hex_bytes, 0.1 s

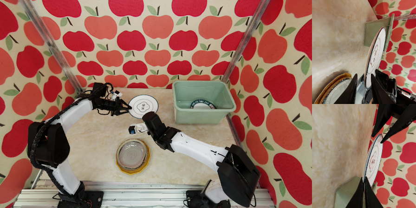R -45 612 406, -31 50 81, -18 -87 46, 5. L -155 614 464, 84 52 15, 51 -86 10, 30. Camera 793, 0 77 63, 100 0 0

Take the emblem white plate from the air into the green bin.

7EB8087FC8047E67F9FFF7F57F27A480C7F67FCADC
